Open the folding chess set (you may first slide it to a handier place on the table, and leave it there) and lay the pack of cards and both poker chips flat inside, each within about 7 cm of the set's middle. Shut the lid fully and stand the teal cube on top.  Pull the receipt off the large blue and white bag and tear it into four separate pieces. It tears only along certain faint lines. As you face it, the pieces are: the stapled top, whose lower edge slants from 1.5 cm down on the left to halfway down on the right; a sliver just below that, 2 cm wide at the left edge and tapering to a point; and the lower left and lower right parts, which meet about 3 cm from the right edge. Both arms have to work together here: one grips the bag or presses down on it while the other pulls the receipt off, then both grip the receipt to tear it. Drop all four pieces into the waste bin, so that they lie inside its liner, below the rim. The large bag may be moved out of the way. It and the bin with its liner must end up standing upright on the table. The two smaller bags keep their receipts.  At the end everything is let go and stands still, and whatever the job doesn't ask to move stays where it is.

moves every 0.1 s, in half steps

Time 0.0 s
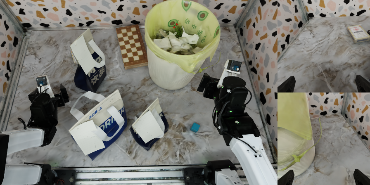C566 R570657339516547587597507478093 L405685342469537588595513528092

R488488489501490501460 L505472491493508499460
R475476477504478501460 L510444482487518496460
R466466469506470500462 L514418478484524497476
R460462467506466500482 L523416475481526497500
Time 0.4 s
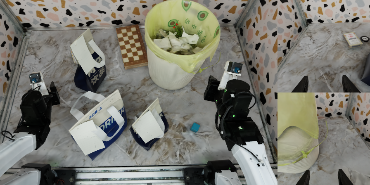C566 R567653336508544589599509486040 L405672341475535590597510523051

R457468470504464498491 L532448464470528497500
R453470471503462500500 L536468454463528496500
R464470481503470500500 L527488460467520498500
R462462479506468500500 L529476459472518499500
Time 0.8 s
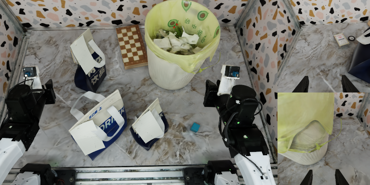C566 R562651332494544590600509502036 L409662337486544589599509511050

R459454480508468500500 L530466457474518499500
R453446474510464501500 L537442455479520497500
R459452480510470501500 L532446464486516498500
R459454480510470501500 L535450461484516497500
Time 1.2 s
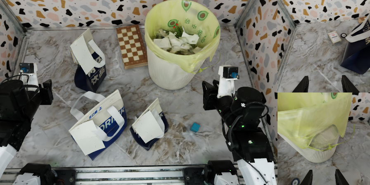C566 R557646328481541589598510516036 L414653332493551586600508503050

R458456478510468501500 L537456455481516497500
R453450474511464502500 L543440452481516497500
R462452479510470501500 L533444460487514496500
R458454478510470501500 L532448459487512496500
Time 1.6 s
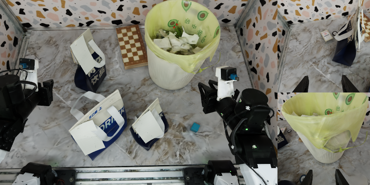C566 R551641325468538587595511530036 L420644328501556583600508494050

R455454476510468501500 L533454454484512497500
R452452473513464501500 L543440452484514494500
R459456477510470501500 L532450461488510495500
R458456475510470501500 L533456463486510495500
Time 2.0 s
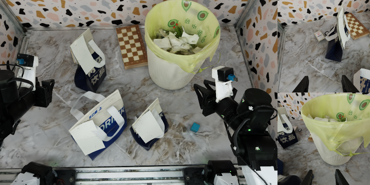C566 R546637322457535583590511542036 L426634323508559580599505486050

R455456476510468501500 L540462458481512497500
R449454473513464501500 L550448456481516497500
R456462477510468501500 L535456464489512498500
R456464477510468501500 L533466463486512501500
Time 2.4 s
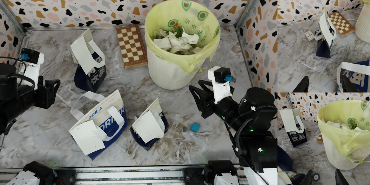C566 R541633320446532578584510554036 L434626318518564575597502476050

R453464477508466500500 L542472462482514502500
R449460473510462501500 L559462461482518502500
R456464477510468501500 L541468469486512501500
R456466474510468501500 L541480467485512502500
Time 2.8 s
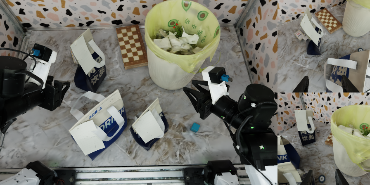C566 R536630317436530571576509564036 L444620315526568568593500464050

R453466471510464501500 L548488465482514505500
R449462470510460501500 L567486464482522505500
R444462469511458502500 L572498465479524508500
R441464466511454502500 L568510466478524513500
